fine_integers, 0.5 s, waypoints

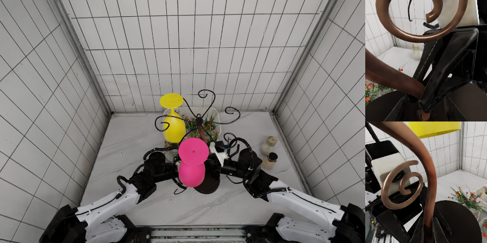R 216 -2 272, 31 95 -9, 92 -32 -22, 10. L 213 3 241, 31 -93 -18, -95 -32 1, 45. Camera -129 53 905, 66 1 -75, 0 -100 -2
21587,-244,27196,-15828,-9057,-12287,1029,21341,306,24140,15991,-11406,13198,4456

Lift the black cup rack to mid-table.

21638,-349,27409,-15783,-9047,-12330,0,21427,356,24300,15925,-11367,13377,4374
